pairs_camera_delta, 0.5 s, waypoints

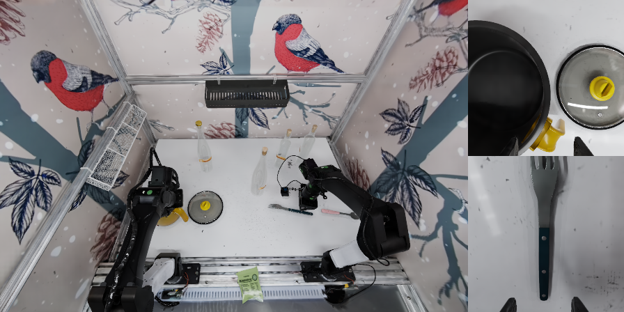R 306 217 853, -6 64 77, 20 -75 63, 44. L -242 178 769, -5 26 96, 99 -8 7, 44. Camera 879, 0 -64 -77

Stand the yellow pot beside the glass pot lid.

R: position x=+0 y=+0 z=+0 rotation rx=+0.3 ry=+0.0 rz=+0.0 grip=+1 | L: position x=-4 y=+21 z=+78 rotation rx=+0.1 ry=-0.2 rz=-0.1 grip=+1
